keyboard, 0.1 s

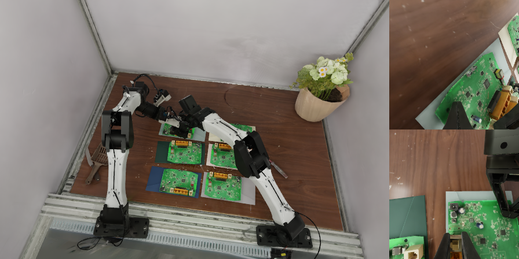R -88 925 577, -61 78 15, 18 -5 98, 14. L -113 939 658, 74 67 1, 55 -60 -58, 2. Camera 959, 1 84 54, 100 -2 0

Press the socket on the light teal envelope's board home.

R> d3 f9 s1 k1 l1 x14
